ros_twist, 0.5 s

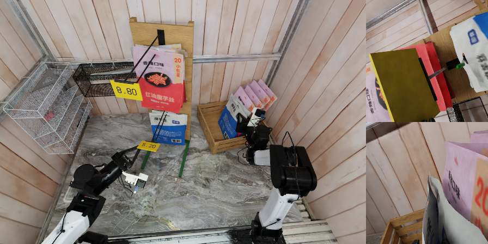R 495 -341 206, 99 10 4, 10 -93 -36, 19. L 277 136 300, 68 -72 9, 38 25 -89, 2. Camera -94 -9 858, 66 -4 -75, -8 -100 -1

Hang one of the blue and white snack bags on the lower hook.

right_twist: {linear: {x: 0.000, y: 0.000, z: 0.001}, angular: {x: 0.00, y: 0.00, z: 0.00}}
right_gripper: {position: 0.001}
left_twist: {linear: {x: 0.001, y: 0.001, z: -0.001}, angular: {x: 0.00, y: 0.00, z: 0.01}}
left_gripper: {position: 0.002}
